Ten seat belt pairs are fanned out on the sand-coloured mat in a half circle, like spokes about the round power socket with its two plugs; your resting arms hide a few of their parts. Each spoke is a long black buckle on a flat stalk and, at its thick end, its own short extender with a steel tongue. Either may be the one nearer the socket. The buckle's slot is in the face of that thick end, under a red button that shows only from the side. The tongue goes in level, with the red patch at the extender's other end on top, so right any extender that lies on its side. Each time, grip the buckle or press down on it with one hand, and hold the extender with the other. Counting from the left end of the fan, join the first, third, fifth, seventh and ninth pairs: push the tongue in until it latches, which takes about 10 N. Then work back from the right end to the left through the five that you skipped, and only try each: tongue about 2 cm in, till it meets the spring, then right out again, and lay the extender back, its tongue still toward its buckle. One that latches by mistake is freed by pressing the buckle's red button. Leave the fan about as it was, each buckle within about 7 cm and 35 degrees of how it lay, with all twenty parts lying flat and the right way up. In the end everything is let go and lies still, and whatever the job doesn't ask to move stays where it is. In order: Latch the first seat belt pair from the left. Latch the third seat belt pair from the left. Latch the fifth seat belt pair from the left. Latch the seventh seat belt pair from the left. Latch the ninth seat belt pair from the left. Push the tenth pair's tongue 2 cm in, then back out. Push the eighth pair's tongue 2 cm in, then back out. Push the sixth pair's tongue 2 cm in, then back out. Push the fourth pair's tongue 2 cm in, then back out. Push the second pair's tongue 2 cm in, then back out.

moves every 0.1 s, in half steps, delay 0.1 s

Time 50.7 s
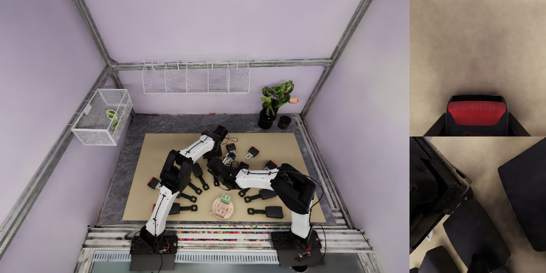C553 R506720367475569568570562464000 L501725389493595529599503515050

R623670391438498443500 L493552345436516516490
R623670391438498443500 L497542391454512513490
R623672391437498441500 L494508476490502507490
R624676390437498441500 L491474558527494500490
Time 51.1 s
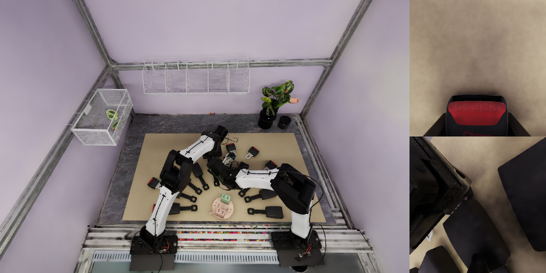C553 R506720367475569568570562464000 L501725390492595530599504515050

R623674391437498441500 L489472565527492500490
R623672391437498441500 L489472568527492497490
R623672391437498441500 L494482544516496496490
R623672391437498441500 L496490525506498497490
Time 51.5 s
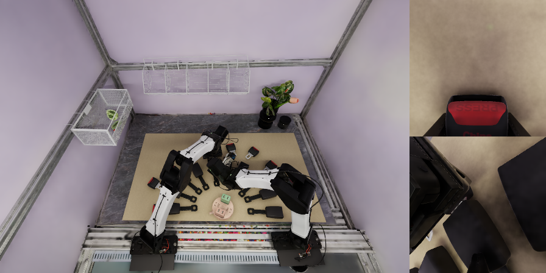C553 R506720367475569568570562464000 L501724390491595530599504515050

R623670391438498443500 L500498511501500499490
R623670391438498443500 L501504499497502500490
R623672391438498443500 L503504500
R624674390437498441500
R624674390437498441500
R623674391437498441500
R623674391437498441500
R623672391437498441500
R623670391438498443500
R623670391438498443500
R623672391437496441500
R624674390437498441500
R624674390437498441500
R623674391437498441500
